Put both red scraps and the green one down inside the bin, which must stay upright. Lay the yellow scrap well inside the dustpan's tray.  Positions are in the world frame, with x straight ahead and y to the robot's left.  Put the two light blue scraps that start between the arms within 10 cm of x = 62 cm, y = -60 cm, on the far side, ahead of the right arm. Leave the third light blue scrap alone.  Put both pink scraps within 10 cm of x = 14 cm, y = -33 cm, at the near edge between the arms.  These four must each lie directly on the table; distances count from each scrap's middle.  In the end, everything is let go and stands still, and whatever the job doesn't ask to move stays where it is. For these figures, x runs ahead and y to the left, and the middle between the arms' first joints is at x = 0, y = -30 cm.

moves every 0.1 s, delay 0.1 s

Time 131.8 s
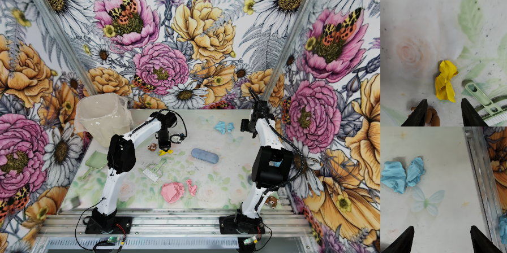C550 R583681398510586550598500480071 L461708383499600499519499402044

L503524506503500498500
L503519505
L502517502
L501513500
L499511498
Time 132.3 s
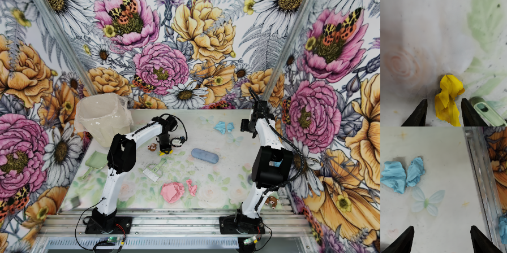C550 R583681398510586550598500480071 L462715384500600501519501402044

L499508498
L498508497
L498508496
L498508496
L498507496
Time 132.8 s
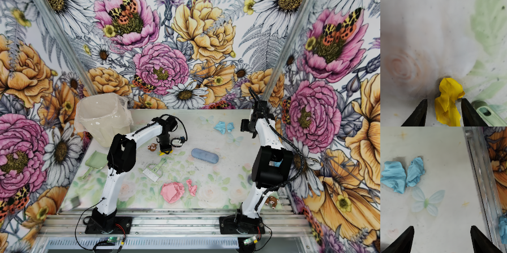C550 R583681398510586550598500480071 L462716385501600502519502402044

L499505497
L499502498
L500502499
hold
L500502499
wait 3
L499502499
hold
hold
L500501499499500500460
L500501499499500500460
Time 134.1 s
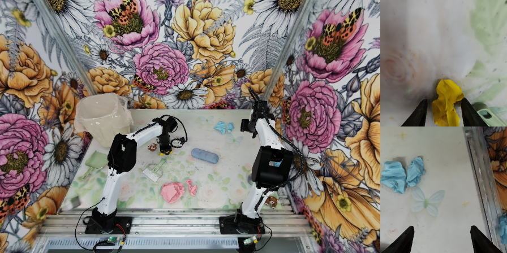C550 R583681398510586550598500480071 L462717384500600501519501402033

L499498499500500501478
L500498500500500500478
L500498500500500500478
L499498501
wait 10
L500486500
L500474499
L500451491502500500490
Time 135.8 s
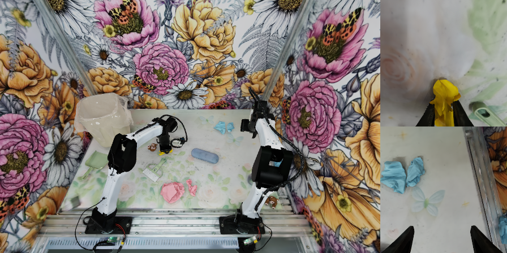C550 R583681398510586550598500480071 L462716384500600500519500402022

L499433482503499500490
L486429470505497500490
L476424464510496499490
L453439465513497499490
L435458470514498501490
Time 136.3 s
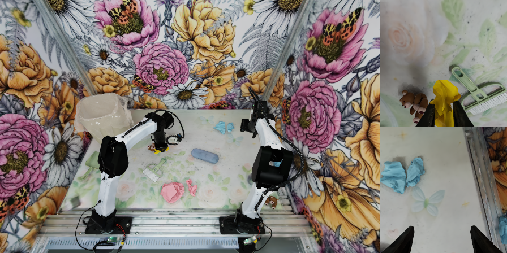C550 R583681398510586550598500480071 L457698375500600501521501402022

L423479483515500502490
L417489495516502503490
L419493502517505502490
L421493504518508502490
L421494505518510503490
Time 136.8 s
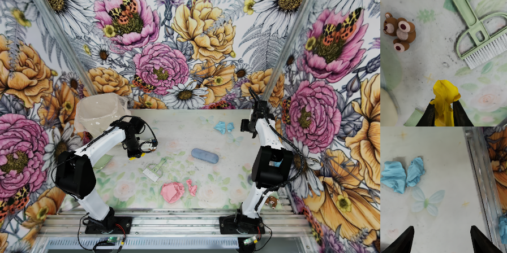C550 R583681398510586550598500480071 L425693363499600508526508404022

L421496506517512504490
L422497508515513505490
L424499509513514504490
L431500510512514504490
L437500510510514504490
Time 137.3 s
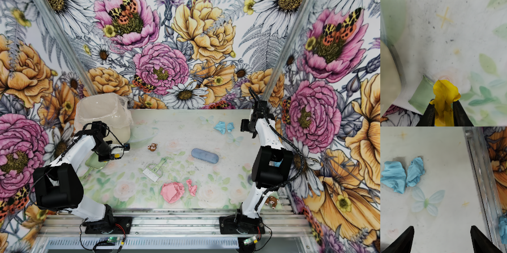C550 R583681398510586550598500480071 L390695362496598518523519405022

L448502511508513503490
L454504512505512502490
L463499515506510502490
L468494517507509503490
L481491515507507503490
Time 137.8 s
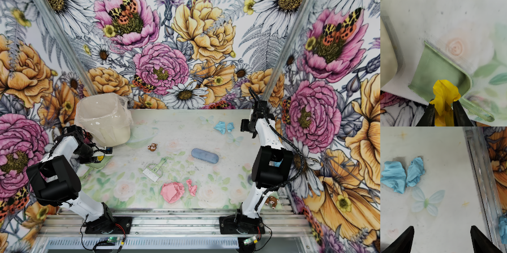C550 R583681398510586550598500480071 L369699362498598520516520403022

L491492512506505503490
L497492510506504502490
L498491509506503502490
L498492509505502502490
L498492509505502502490
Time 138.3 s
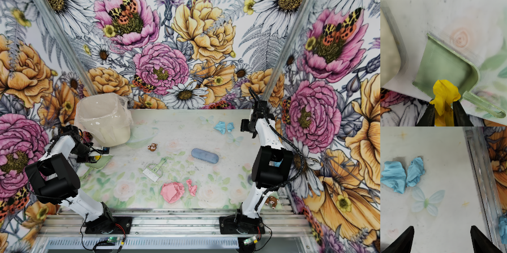C550 R583681398510586550598500480071 L366699363498598521512521403022

L498492508505501502490
L498493506504501502490
L499493504503500501490
L500494503
L500494502
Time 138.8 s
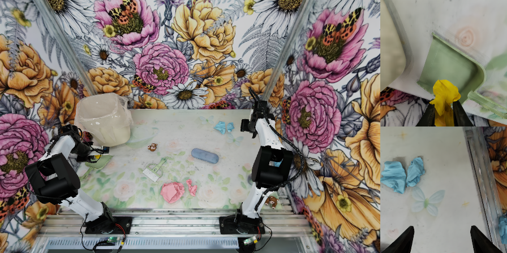C550 R583681398510586550598500480071 L365698365498597524510524404022

L500495501
L500497500
hold
hold
hold
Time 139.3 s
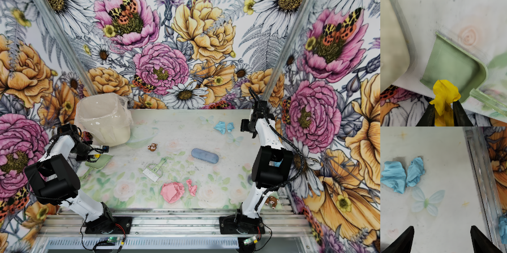C550 R583681398510586550598500480071 L365697366497597526510526404022

hold
L501511503
L501521507
L501531507
L502543505
L503547501496500498490
L503543500496499498490
L502533500
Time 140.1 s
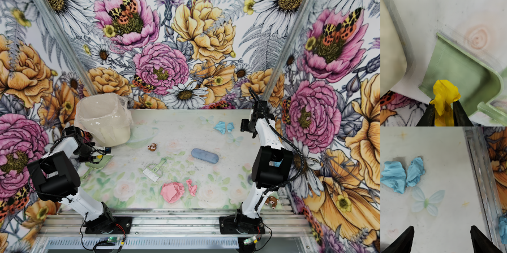C550 R583681398510586550598500480071 L365704368496596527510528404022

L502528500
L503523498
L503521496497500499490
L504520494496500498490
L505519493496500498490
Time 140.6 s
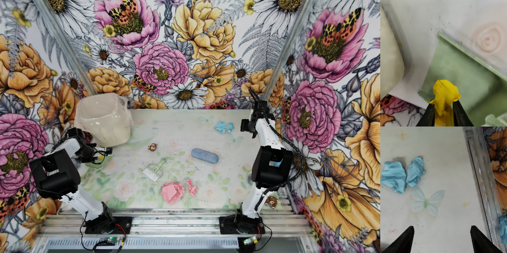C550 R583681398510586550598500480071 L364707370495595529510530405022

L505518493495500498490
L505518492495500498490
L505516493495500498490
L503510495497499499490
L501504498
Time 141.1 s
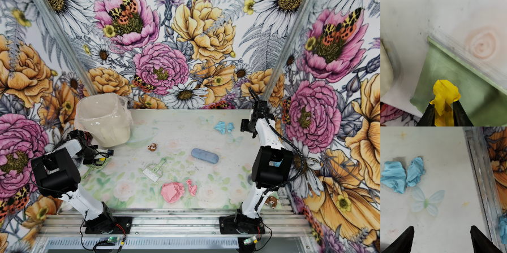C550 R583681398510586550598500480071 L365712368497596526510526404022

hold
hold
L499500499500500501518
L499500499500500501518
L499500499500500501515
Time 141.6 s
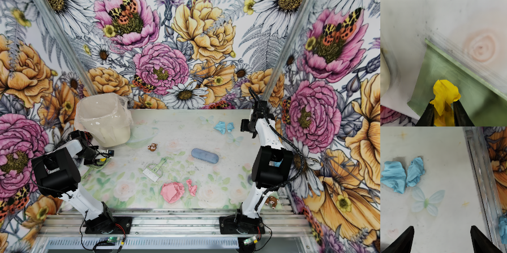C550 R583681398510586550598500480071 L365712368497597526511526404031

hold
L499498500
hold
hold
hold
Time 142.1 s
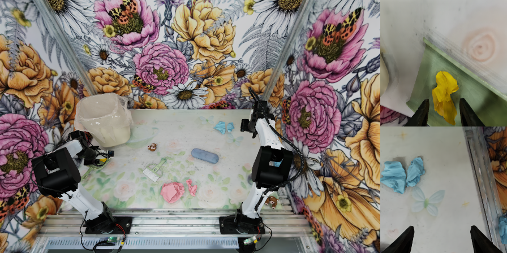C550 R583681398510586550598500480071 L365713368497597526511526404039

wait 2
L500488499
L500478497
L504456491
L506436488
L518426483502498500500
L531429475500497499500
L546447468497496497500
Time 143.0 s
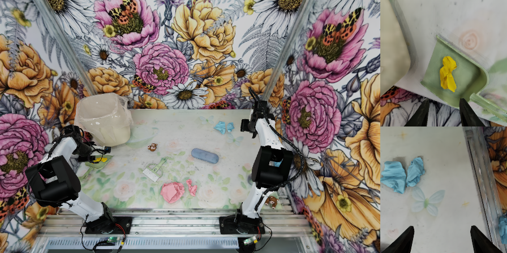C550 R583681398510586550598500480071 L368695365495596529511529405039

L551460465496495496500
L541474471496495496500
L530484477496494497500
L515494484496494498500
L506499490497495499500
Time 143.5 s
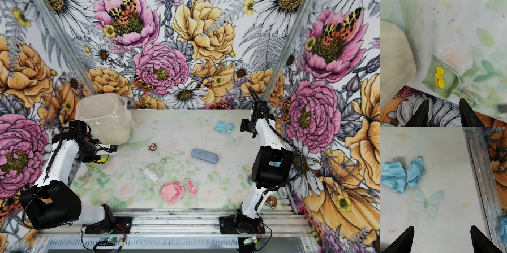C550 R583681398510586550598500480071 L385680356497596528512528405039

L500500494498496499500
L499499496
L499499496
L499499497
L499499498
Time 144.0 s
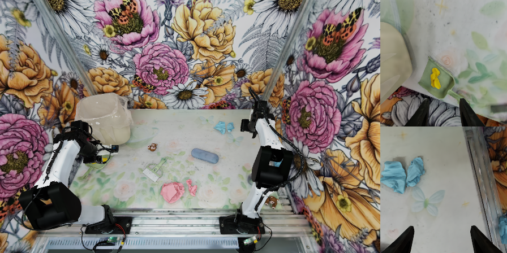C550 R583681398510586550598500480071 L386681355497596526515526405039

L500498499
hold
hold
L499498501
L499498501
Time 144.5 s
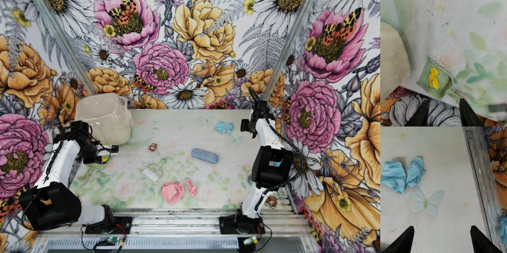C550 R583681398510586550598500480071 L386681354497597525516525405039

L500499501
L500499501
hold
hold
hold
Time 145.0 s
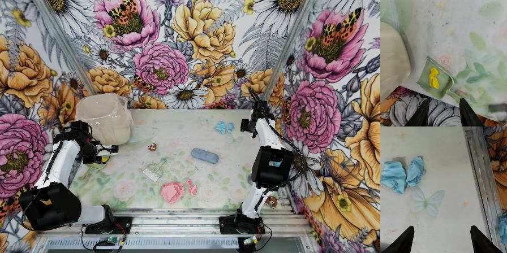C550 R583681398510586550598500480071 L386681354497597526516526405039

hold
hold
hold
hold
hold
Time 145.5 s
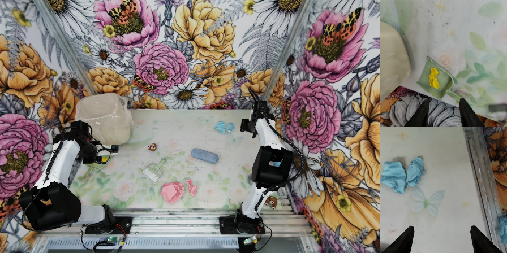C550 R583681398510586550598500480071 L386681354497597526516526405039

done
